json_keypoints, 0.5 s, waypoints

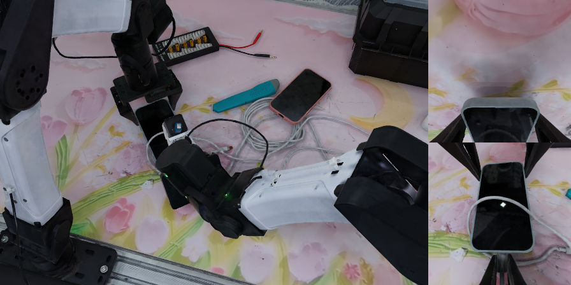R 208 148 42, 56 53 -64, 66 -75 -3, 9. L 313 238 42, -6 -12 -99, 64 -76 5, 74. Camera -126 -15 720, 50 15 -85, 26 -96 -1
{"right": {"points": [140.9, 84.6, 119.5, 198.2, 158.7, 43.0, 217.8, 136.7, 42.0]}, "left": {"points": [320.4, 251.8, 160.9, 342.8, 202.1, 44.3, 282.6, 273.5, 39.7]}}

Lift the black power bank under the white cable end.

{"right": {"points": [151.1, 90.1, 135.7, 213.8, 167.7, 68.2, 226.8, 152.6, 66.0]}, "left": {"points": [311.3, 243.6, 159.7, 307.4, 201.2, 44.6, 273.6, 240.4, 42.9]}}
